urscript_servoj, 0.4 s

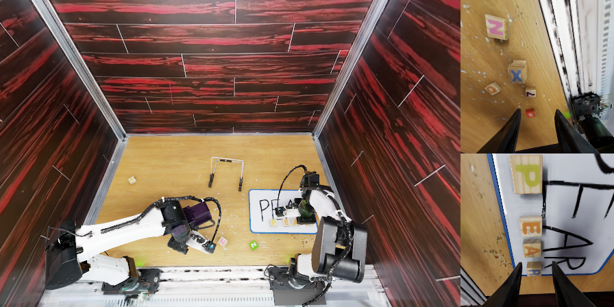R joints -14 82 45 -51 1 -103, 216 -357 51, 2 -2 -100, 100 0 2, 44. L joints -63 82 61 -69 0 50, 107 99 116, -1 2 -100, -92 38 2, 47. Camera -102 -57 908, 61 -1 -79, -1 -100 0
servoj([-0.2499, 1.4301, 0.7869, -0.8825, 0.0134, -1.8053]) # right
rq_move(137) # right
servoj([-1.1017, 1.4347, 1.0605, -1.2022, 0.0016, 0.8733]) # left
rq_move(128) # left

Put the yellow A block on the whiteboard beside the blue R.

servoj([-0.2534, 1.3608, 0.8377, -1.0344, 0.0139, -1.5006]) # right
rq_move(126) # left
